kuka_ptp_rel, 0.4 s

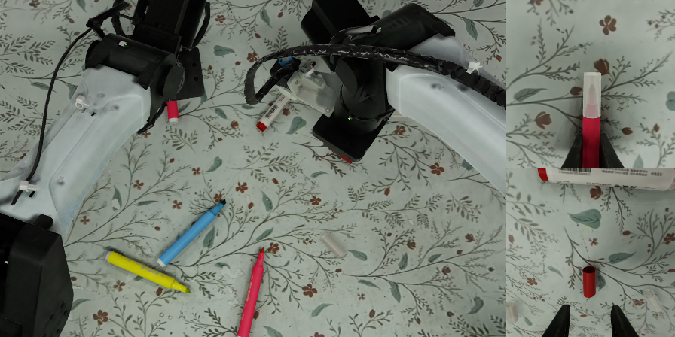R joints 20 117 91 -65 -1 -25, 360 -169 67, 1 0 -100, 71 -71 1, 35. L joints -29 143 117 -43 -11 -26, 507 55 17, 41 -1 -91, -3 -100 -1, 14. Camera 154 -6 750, 26 -5 -97, -17 -99 0

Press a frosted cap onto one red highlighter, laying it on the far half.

R: PTP_REL {A1 -0.06, A2 -0.15, A3 -0.02, A4 0.04, A5 -0.18, A6 0.00}
R: GRIP(35.8)
L: GRIP(0.0)
